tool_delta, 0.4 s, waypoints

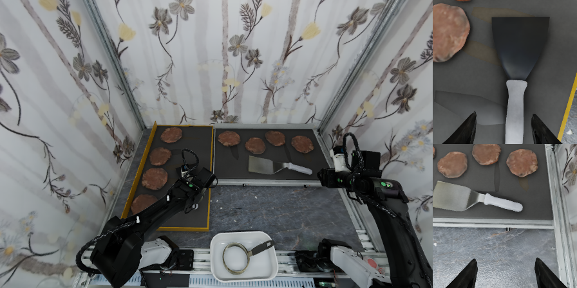R 435 638 387, 0 77 64, 100 0 0, 62. L -128 762 384, -26 82 51, 93 8 35, 61. Camera 867, 0 76 65, 100 1 0

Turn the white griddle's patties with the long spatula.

R501500500500500501501 L541494401496501498501
